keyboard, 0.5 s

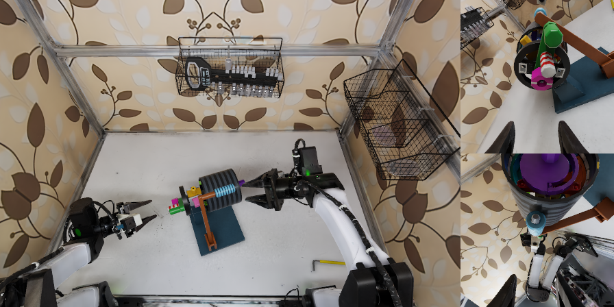R 39 646 379, -91 39 13, 23 75 -62, 39. L -268 746 377, 86 17 48, 28 64 -72, 42. Camera 901, -1 78 63, 100 2 0

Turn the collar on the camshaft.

L> w1 x1
